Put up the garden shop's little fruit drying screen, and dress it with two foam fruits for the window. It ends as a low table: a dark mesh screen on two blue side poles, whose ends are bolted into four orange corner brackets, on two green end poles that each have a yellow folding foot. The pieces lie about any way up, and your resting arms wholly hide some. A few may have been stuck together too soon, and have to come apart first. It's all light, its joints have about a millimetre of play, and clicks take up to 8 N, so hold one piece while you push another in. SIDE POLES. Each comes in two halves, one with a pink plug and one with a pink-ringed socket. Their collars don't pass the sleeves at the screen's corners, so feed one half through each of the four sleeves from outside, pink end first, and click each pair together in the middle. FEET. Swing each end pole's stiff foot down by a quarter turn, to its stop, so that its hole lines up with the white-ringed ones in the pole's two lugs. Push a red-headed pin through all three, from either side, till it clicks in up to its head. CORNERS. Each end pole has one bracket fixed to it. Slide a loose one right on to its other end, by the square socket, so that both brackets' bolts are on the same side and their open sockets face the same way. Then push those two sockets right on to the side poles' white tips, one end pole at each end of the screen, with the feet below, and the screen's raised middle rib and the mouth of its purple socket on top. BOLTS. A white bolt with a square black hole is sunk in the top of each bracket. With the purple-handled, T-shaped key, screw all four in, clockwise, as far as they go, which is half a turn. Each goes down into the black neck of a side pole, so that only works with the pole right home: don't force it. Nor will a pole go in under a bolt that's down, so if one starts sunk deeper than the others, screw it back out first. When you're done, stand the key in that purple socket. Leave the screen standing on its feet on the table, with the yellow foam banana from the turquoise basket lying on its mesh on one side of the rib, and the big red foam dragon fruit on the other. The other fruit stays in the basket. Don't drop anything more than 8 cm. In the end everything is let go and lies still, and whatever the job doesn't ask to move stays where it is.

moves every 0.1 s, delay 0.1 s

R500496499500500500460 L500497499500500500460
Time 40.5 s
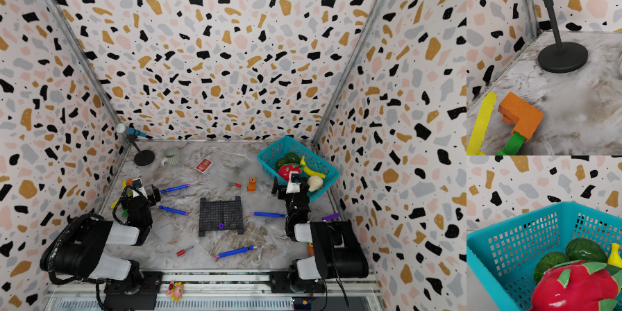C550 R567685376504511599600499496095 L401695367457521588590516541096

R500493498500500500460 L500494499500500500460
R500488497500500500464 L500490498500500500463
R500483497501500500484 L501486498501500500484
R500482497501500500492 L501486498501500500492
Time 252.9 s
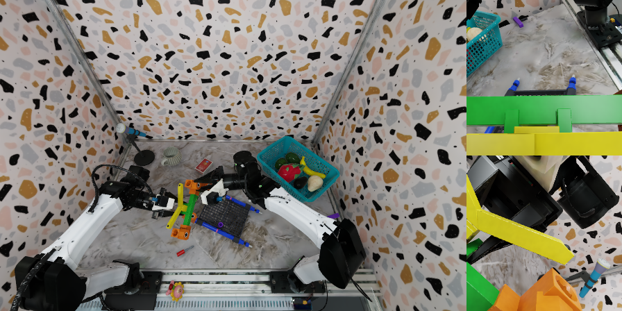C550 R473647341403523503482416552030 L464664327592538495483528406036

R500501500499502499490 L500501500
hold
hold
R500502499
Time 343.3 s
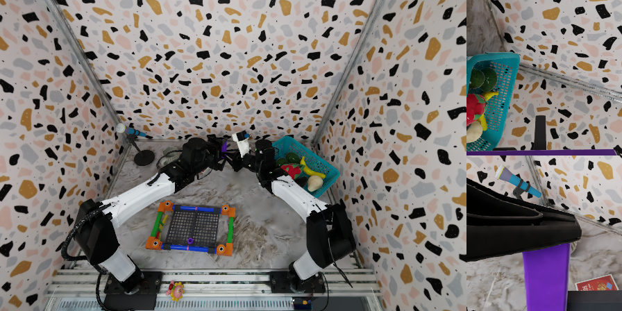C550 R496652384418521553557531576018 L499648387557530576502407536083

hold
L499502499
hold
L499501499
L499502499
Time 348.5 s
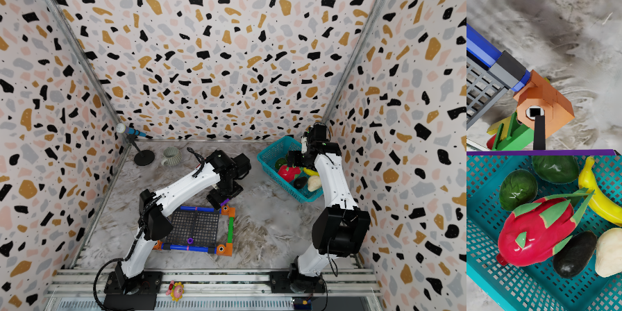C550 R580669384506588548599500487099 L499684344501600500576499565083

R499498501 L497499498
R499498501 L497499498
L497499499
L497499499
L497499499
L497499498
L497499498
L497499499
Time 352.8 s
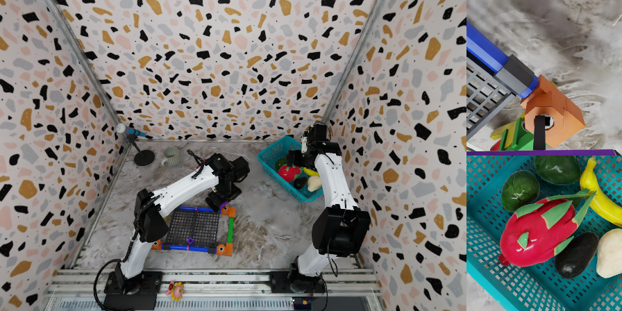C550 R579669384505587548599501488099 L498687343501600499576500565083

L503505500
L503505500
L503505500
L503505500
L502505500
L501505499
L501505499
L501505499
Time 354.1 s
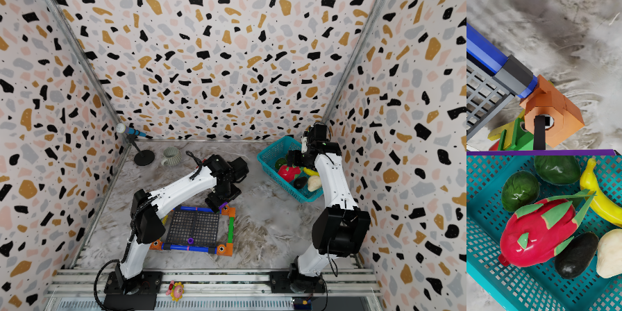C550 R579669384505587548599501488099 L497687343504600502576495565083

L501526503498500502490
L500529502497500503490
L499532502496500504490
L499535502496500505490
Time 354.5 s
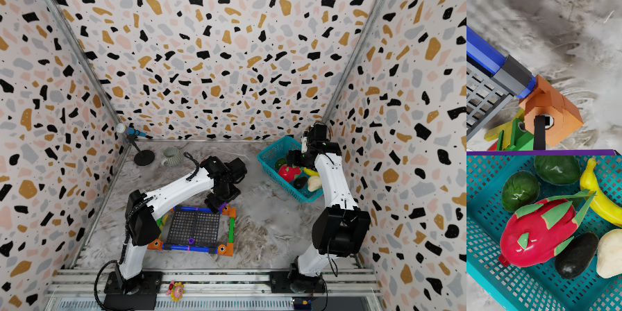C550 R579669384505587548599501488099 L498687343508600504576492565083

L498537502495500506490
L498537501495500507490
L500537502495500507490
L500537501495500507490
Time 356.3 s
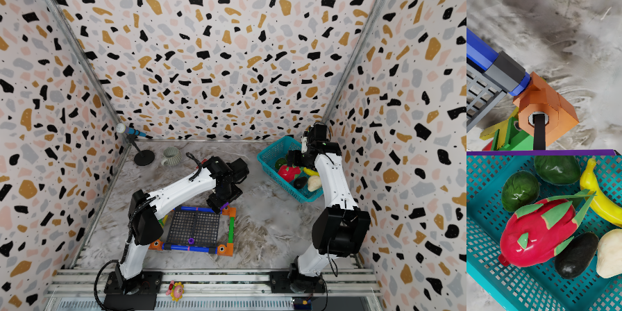C550 R579669384505587548599501488099 L500687342505600501576496565083

L499494503499499505490
L498494503500499504490
L497495503501500503490
L496495503
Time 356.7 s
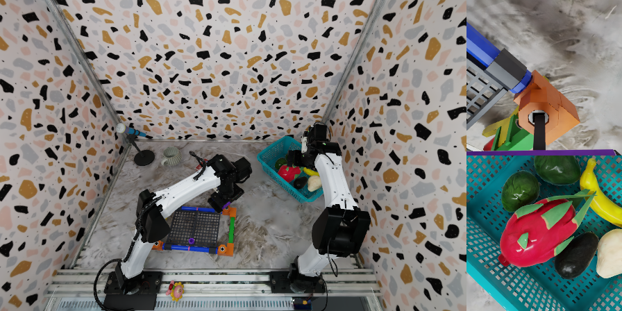C550 R579669384505587548599501488099 L500687343503600500575498566083

L497495503
L497495503
L497495503
L497496503
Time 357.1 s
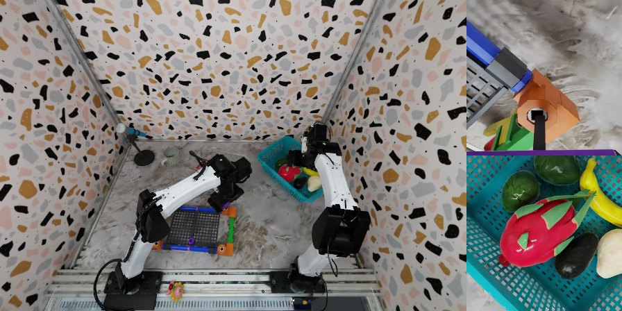C550 R579669384505587548599501488099 L500686343502600500575498566083

L497498503
L498500502
L499501501
hold
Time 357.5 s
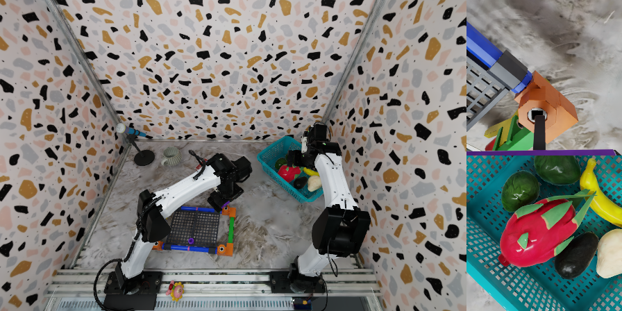C550 R579669384505587548599501488099 L499686343501600501575499566083

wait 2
L499501499499500498490
L498502497497501496490
L498503497497501496490
L499499497498501495490
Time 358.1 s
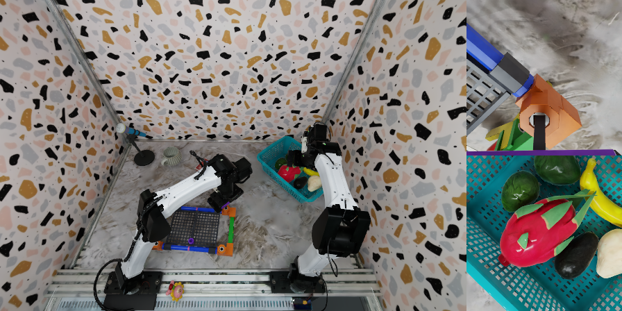C550 R579669384505587548599501488099 L499689342500600499576501565083

L500493499500501495490
L500492499500500495490
L500493499500500495490
L500493499500500496490
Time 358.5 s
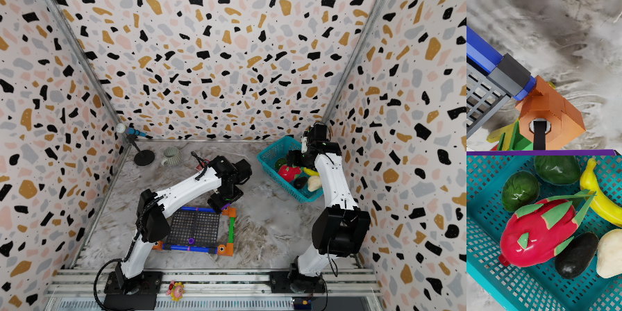C550 R579669384505587548599501488099 L499689342500600499576500565083

L500493499500500496490
L500493499499500496490
L500493499499500496490
L500493499499500496490
L499493499500500496490
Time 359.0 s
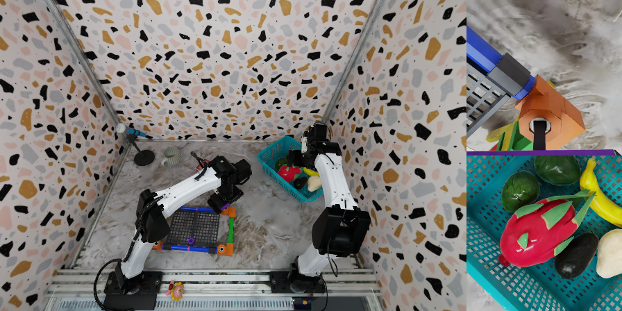C550 R579669384505587548599501488099 L499689342502600499576500565083

L499494499500500497490
L500495499
L500498500
hold
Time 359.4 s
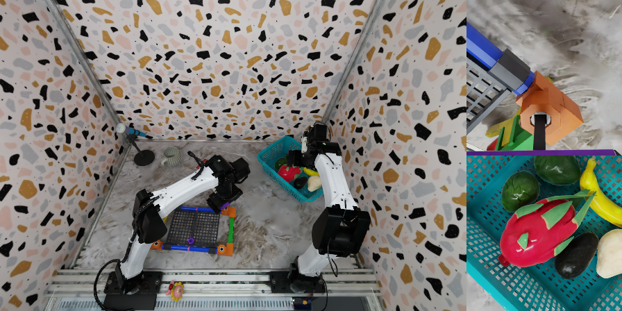C550 R579669384505587548599501488099 L499687342504600499576498565083

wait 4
L499501500500499501490
L499503500
L499504500
L500505500
L500507500
L500506500
L500505500
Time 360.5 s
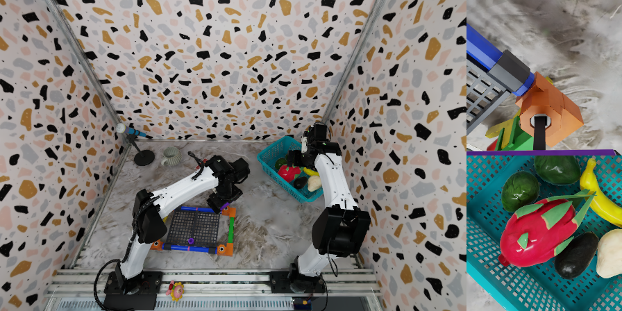C550 R579669384505587548599501488099 L499688342504600499576498565083

L499503500
L499503500
L499502500
hold
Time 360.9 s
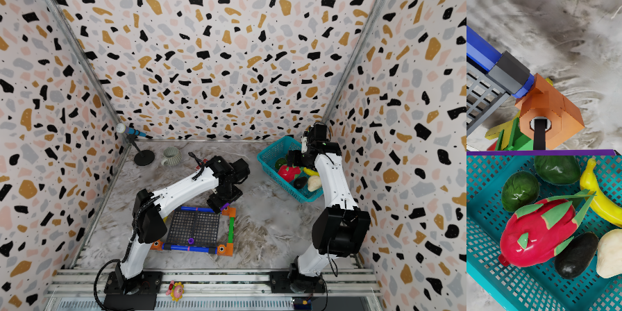C550 R579669384505587548599501488099 L499689342504600499576498565083

hold
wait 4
L499499500500504500490
L499499499500509500490
L499499499501512500490
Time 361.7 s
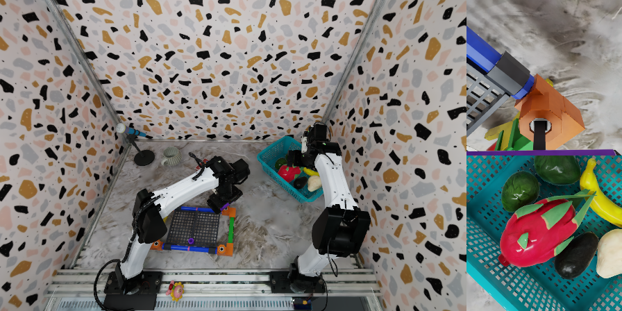C550 R579669384505587548599501488099 L499689342504600499578498563083

L499499499501515500490
L499500499502531500490
L499500499502546500490
L499500499503559500490
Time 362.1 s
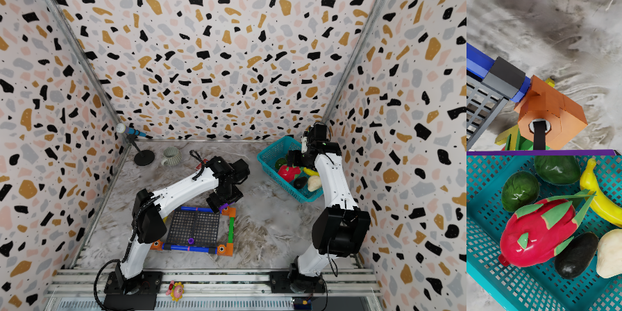C550 R579669384505587548599501488099 L499689342504600500592496540083

L499501498503565501490
L499501498504569500490
L499501498504571500490
L500501498504572500490
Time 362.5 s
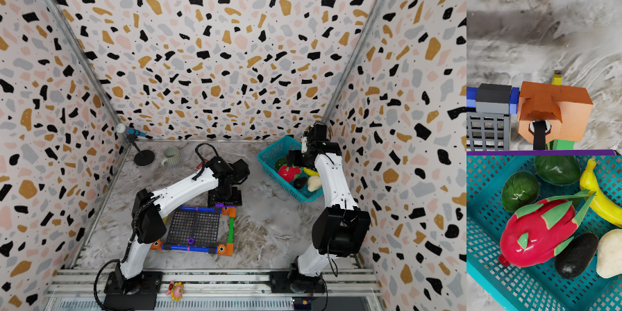C550 R579669384505587548599501488099 L499689342504600500598496480083

L500501498504572500490
L500501499504572500490
L501501499504572500490
L501501498503573500490
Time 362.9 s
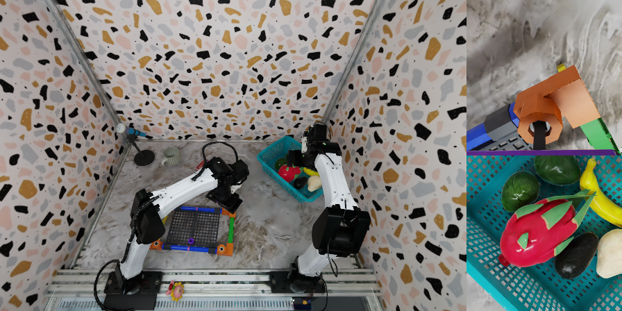C550 R579669384505587548599501488099 L499690342504600500566498425083

L501501498503573500490
L501501499503573499490
L501501499503573499490
L502501498503573499490
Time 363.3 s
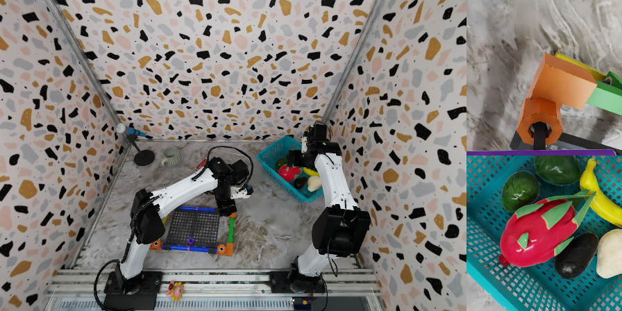C550 R579669384505587548599501488099 L498690343504600501514500401083

L502501498503573499490
L502501497503573499490
L502500497503573499490
L502500497502566499490
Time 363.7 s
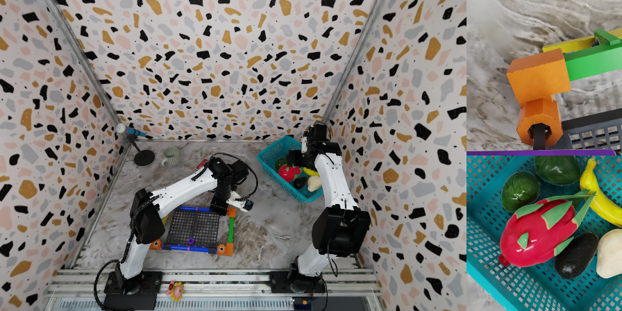C550 R579669384505587548599501488099 L498690343504600501443503418083

L502500496502559500490
L502500496501545499490
L501500496500534499490
L501500496499523499490
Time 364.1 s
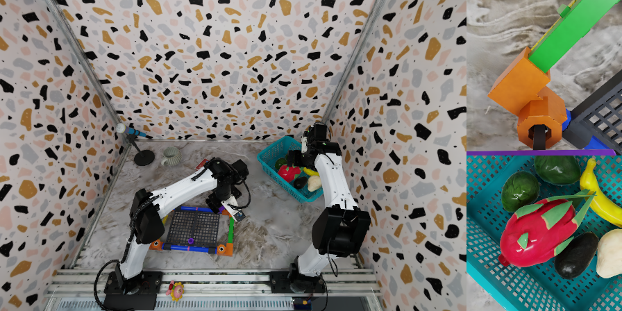C550 R579669384505587548599501488099 L498691343505600501416504446083

L501499495498515500490
L501499495497499500490
L501499495497486499490
L500499495497486499490
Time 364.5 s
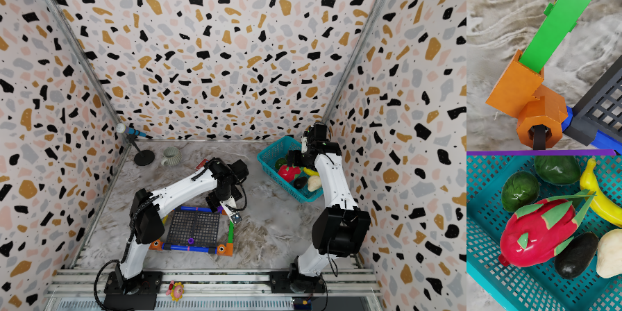C550 R579669384505587548599501488099 L498691343504600501416504446083

L501498495497490499490
L501496495497496499490
L501493496
L501488496
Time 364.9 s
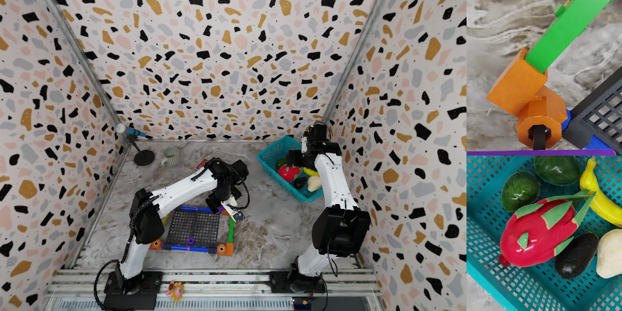C550 R579669384505587548599501488099 L498691343504600501419504441083

L501483496
L501482496
L501484497
L502491497
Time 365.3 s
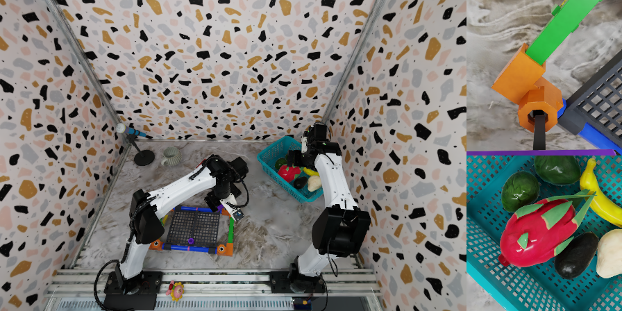C550 R579669384505587548599501488099 L497684342505600501419504441083

L503496498
L504502499
L505502500
L507502501
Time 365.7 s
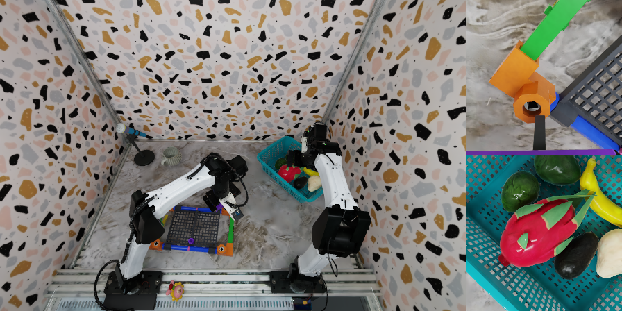C550 R579669384505587548599501488099 L497684342504600500419503441083

L507502501
L506503501
L504505501
L502505501
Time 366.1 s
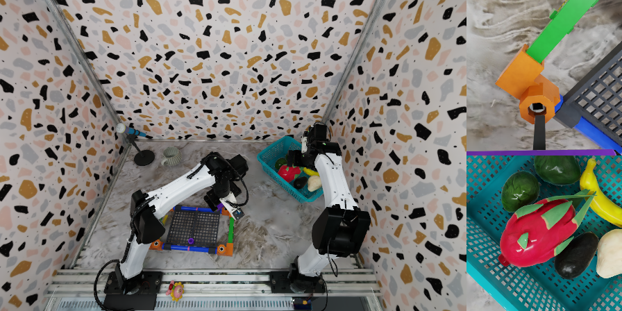C550 R579669384505587548599501488099 L498684342505600499419503441083

L501502501
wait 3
L500495500501499500490
L500491499501498500490
L501490496500493500490
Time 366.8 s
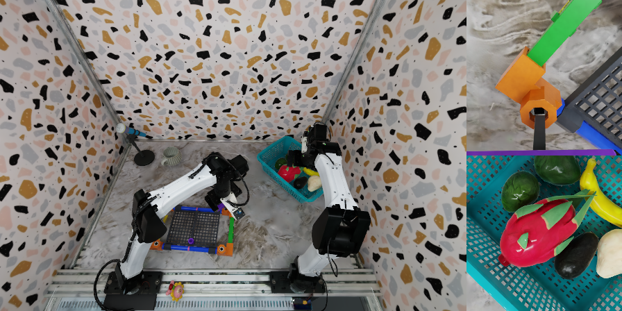C550 R579669384505587548599501488099 L499682342507600499420505440083

L500494493499488502490
L500498490498484503490
L500500489498481503490
L501501487498480503490
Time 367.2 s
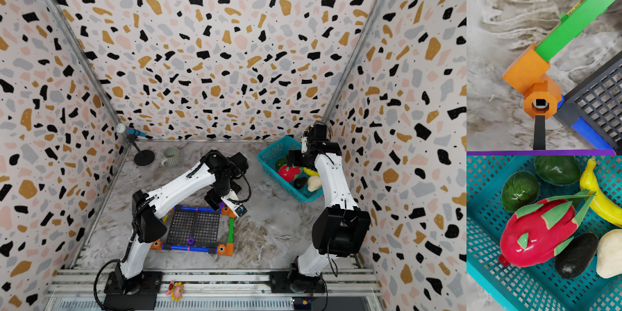C550 R579669384505587548599501488099 L498681341506600499431503428083

L502500486499479502490
L502500485499477502490
L501499485499476502490
L500498484499473503490
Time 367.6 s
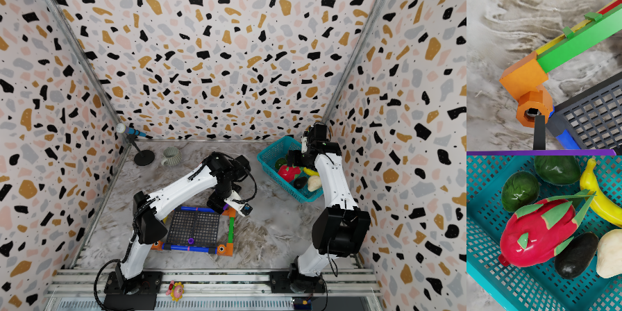C550 R579669384505587548599501488099 L500681338505600498445501416083

L499497483499471503490
L498496481500467503490
L497495480500465503490
L496494478500459503490
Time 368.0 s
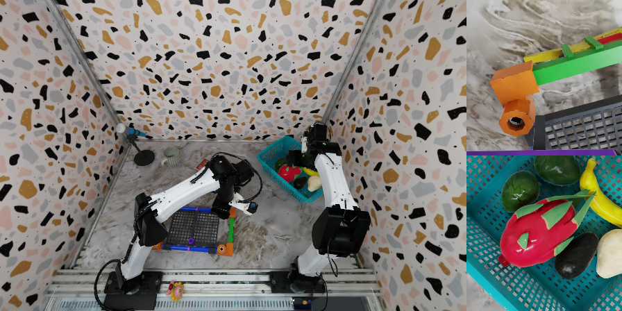C550 R579669384505587548599501488099 L501682334503600497472497404083

L496490478502455502490
L495489476502448502490
L495489474503442502490
L495491474503438502490
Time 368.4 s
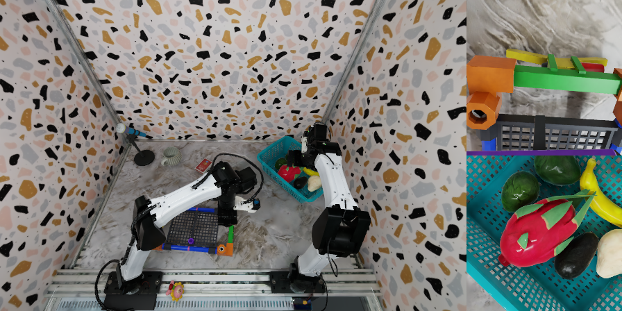C550 R579669384505587548599501488099 L501682326501600496525496403083

L495492474504435502490
L494492475504434502490
L493492477505433502490
L493493478505432502490
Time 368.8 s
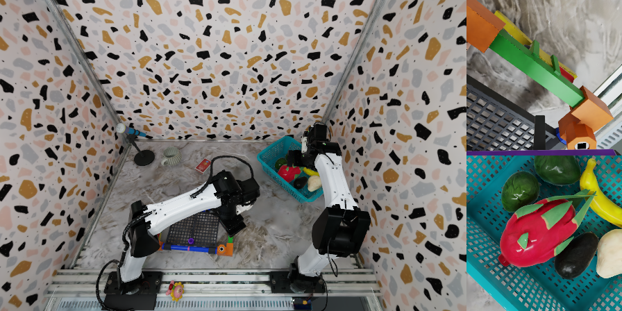C550 R579669384505587548599501488099 L501681317498600496577499436083

L492494478506432502490
L491495478507432502490
L490495478507433502490
L490496481507436501490
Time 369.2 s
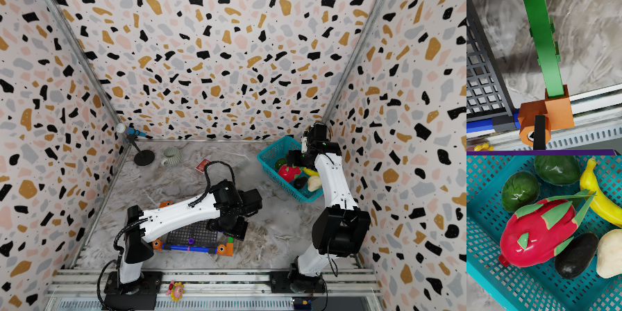C550 R579669384505587548599501488099 L500681309496600498600503494083

L489496483508438501490
L489498486508444501490
L489499487508449501490
L490505490507459501490
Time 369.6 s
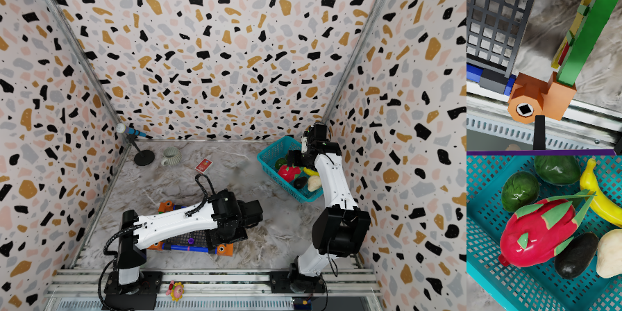C550 R579669384505587548599501488099 L499682304495600499591505540083

L490510493506467501490
L492507497506479500490
L494502500506488500490
L496497501505494499490
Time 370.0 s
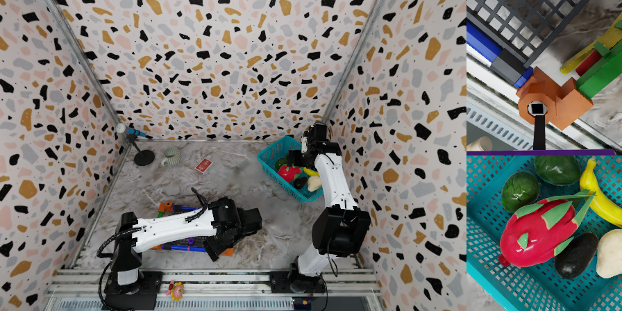C550 R579669384505587548599501488099 L498685302494600500577505564083

L494495501505498500490
L493495501504499500490
L492495500504500501490
L493496500504500501490
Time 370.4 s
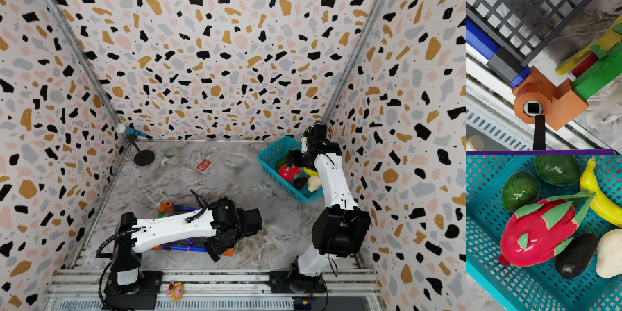C550 R579669384505587548599501488099 L498684303495600502576502565083

L495499500
L496501500
L497502501
L498501500
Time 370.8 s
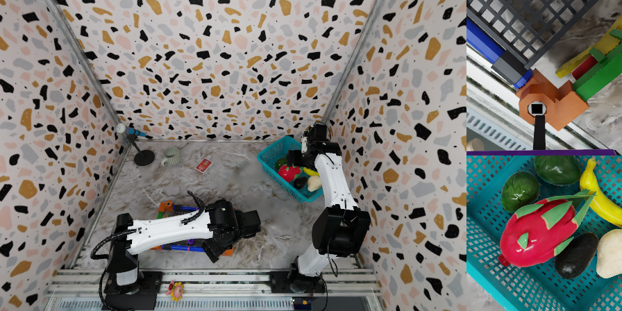C550 R579669384505587548599501488099 L497684303495600504576501565083

L498501500
hold
hold
hold
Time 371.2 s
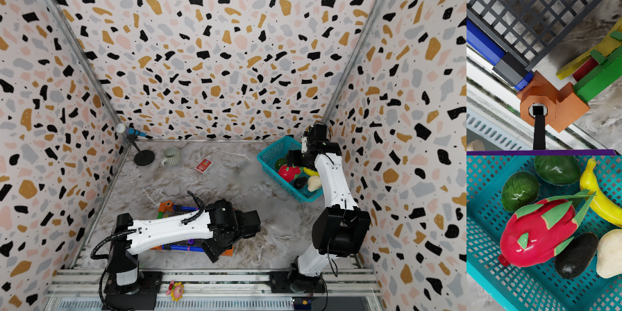C550 R579669384505587548599501488099 L497684303494600504576502565083

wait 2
L500503500498501499490
L499505500497501498490
L500506500497501497490
L504503499498501496490
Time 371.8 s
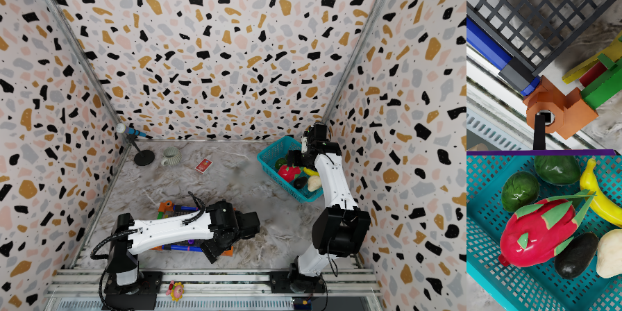C550 R579669384505587548599501488099 L495686302491600503576505565083

L507500501498501495490
L507499501498501495490
L506499501498501496490
L505499501498500496490
